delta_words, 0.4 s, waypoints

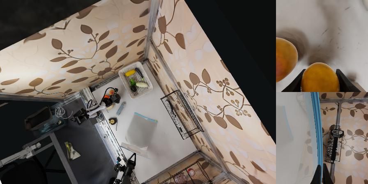R -26 1054 -387, 38 24 89, 8 -97 22, 4. L -217 1371 83, 22 94 26, 96 -16 -24, 54. Camera 1404, 0 99 11, 100 0 0

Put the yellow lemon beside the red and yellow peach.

R right 0 close 4 L right 10 up 2 away 9 tipaway 1 ccw 1 tipright 2 open 19
